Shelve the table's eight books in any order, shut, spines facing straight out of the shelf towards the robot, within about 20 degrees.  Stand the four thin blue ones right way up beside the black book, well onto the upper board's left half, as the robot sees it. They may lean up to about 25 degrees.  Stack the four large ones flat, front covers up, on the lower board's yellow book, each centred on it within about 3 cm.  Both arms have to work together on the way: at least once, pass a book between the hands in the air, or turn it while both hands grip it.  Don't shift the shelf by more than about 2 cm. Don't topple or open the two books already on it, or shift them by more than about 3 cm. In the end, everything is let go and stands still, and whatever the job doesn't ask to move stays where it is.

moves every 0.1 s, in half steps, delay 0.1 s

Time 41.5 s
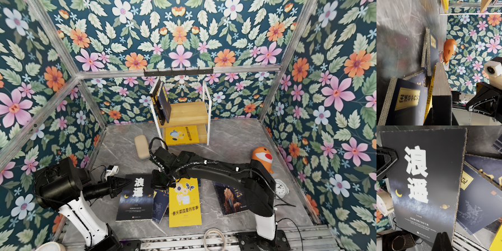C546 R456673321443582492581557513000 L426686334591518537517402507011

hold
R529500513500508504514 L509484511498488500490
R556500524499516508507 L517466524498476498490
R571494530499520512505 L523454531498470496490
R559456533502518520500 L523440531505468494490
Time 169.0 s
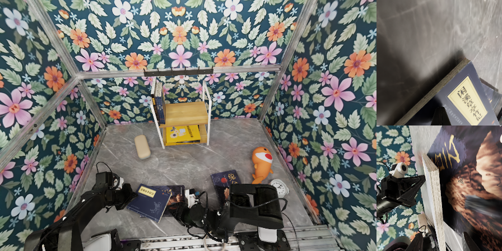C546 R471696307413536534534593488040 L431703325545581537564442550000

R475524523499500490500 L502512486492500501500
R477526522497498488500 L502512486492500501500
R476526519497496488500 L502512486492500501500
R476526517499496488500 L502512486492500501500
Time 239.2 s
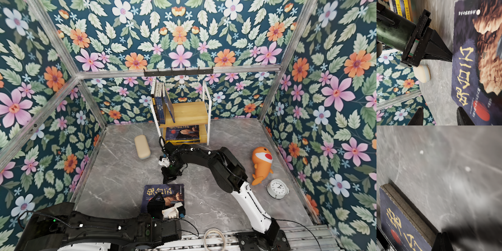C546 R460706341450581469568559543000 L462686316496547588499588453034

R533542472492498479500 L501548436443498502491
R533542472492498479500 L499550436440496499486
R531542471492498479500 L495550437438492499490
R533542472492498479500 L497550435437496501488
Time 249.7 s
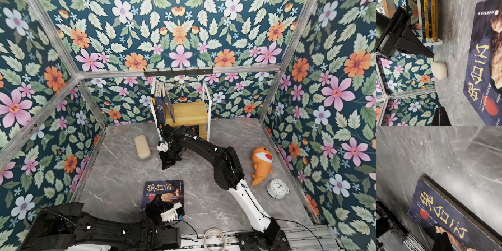C546 R460685350453583472571555543000 L461681317496525597501597475000

R494474515505500509500 L504492498
R494476513505500509500 L504492498
R497482508503500506500 L504492500
R500490504 L504494500
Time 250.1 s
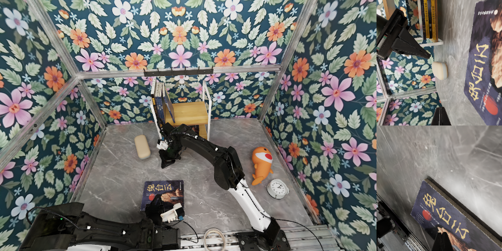C546 R460682351450583473570556544000 L461680317496525597500597475000

R498492502 L502496500
R498492500
R498492500
R498494502
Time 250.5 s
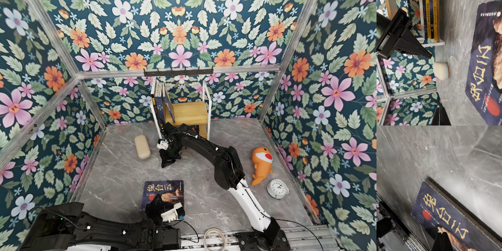C546 R460682352450582473570557544000 L462679317496524597501597476000

R500494500
R500494500
R500494500
R502494498
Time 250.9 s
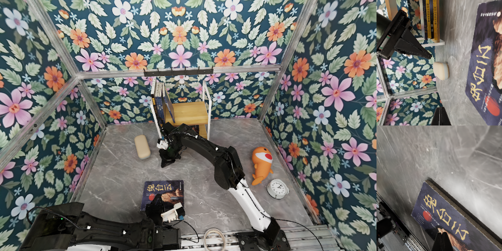C546 R460682352449582473569557544000 L462679317496524597501597476000

R502496498
R502496498
R500494498
R500492500
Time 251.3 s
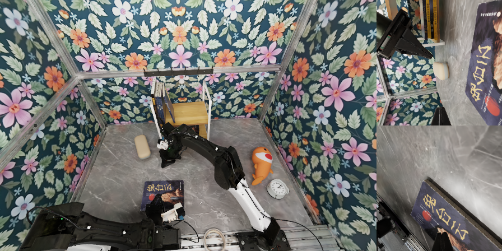C546 R460683352450582473569557544000 L462679317496524597501597476000

R500492500
R500496500
hold
hold
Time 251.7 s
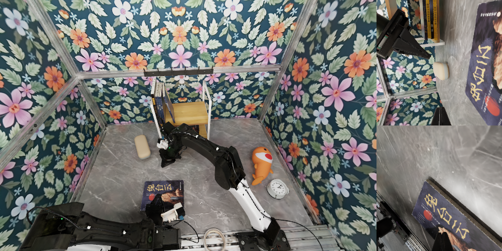C546 R460681352449582474569557545000 L462679317496524597501597476000

hold
L497514494488500503500
L494528485475500505500
L488542479463500508500
L485556474454500511500
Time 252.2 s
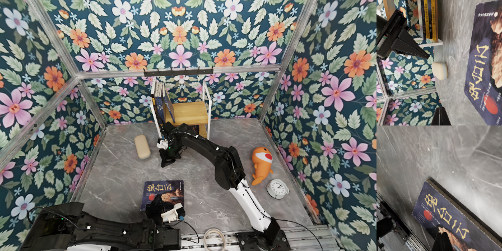C546 R460681352449582474569557545000 L462680316496528596500596472000

L485560470447498508500
L492560467439498503500
R493530493500498500500 L496552467442498499500
R483558486500496502500 L497548470446498500500
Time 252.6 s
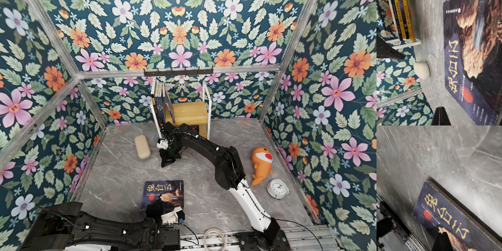C546 R460682352449582474569557545000 L461686313495547588497588453000

R478580481500496504500 L495544471451500503500
R473564487501496506500 L497538475459502503500
R475558487501496506500 L499538472458504501500
R479560490499498506500 L504538466454504499500
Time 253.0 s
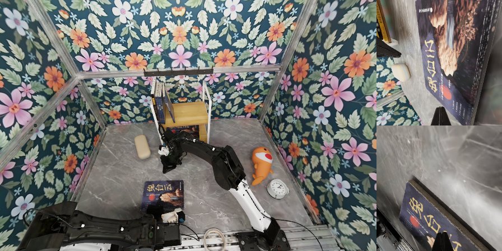C546 R460693349451582471569557544000 L461691310494563578499578437000

R489566487496500502500 L506534468456504499500
R498568486 L510536467452504497500
R497564488496500500500 L512540465448504494500
R498550486494500497500 L514552469453504493500
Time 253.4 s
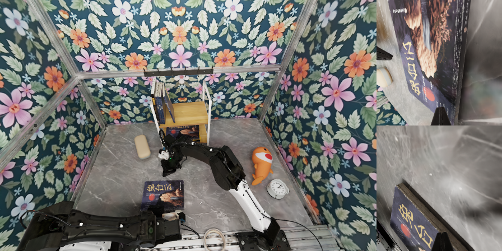C546 R460700348450582471568558545000 L461695307493574567500567426000

R500534486494500495500 L515562474459506491500
R497526488494500495500 L514566483471506493500
R499526488494500495500 L503572490478506496500
R510552479496500485500 L495562493484506498500
